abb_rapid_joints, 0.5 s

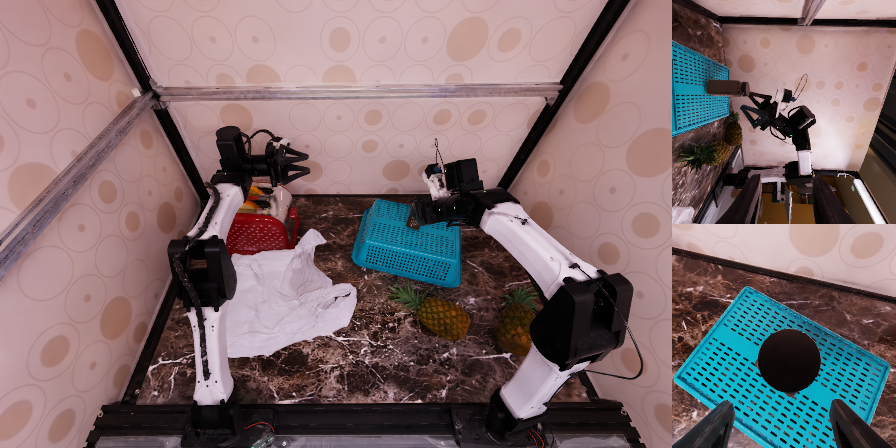R joints 17 104 95 -40 -1 -2, 483 -196 213, 63 16 -76, 25 -97 1, 68. L joints 1 134 126 5 88 -88, 537 144 334, 5 -100 0, 2 0 100, 36. Camera -53 64 796, 64 0 -77, -1 -100 0
T_ROB_R: MoveAbsJ [17.1,103.9,95.0,-40.0,-0.6,-2.5], vmax, fine, tool0;
T_ROB_R: g_MoveTo 67.5;
T_ROB_L: MoveAbsJ [1.1,134.1,126.4,4.6,88.1,-87.6], vmax, fine, tool0;
T_ROB_L: g_MoveTo 35.7;

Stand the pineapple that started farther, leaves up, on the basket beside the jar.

T_ROB_R: MoveAbsJ [24.3,97.6,95.7,-72.1,-1.9,-20.6], vmax, fine, tool0;
T_ROB_R: g_MoveTo 56.3;
T_ROB_L: MoveAbsJ [0.8,134.1,126.1,4.6,87.8,-87.5], vmax, fine, tool0;
T_ROB_L: g_MoveTo 36.0;
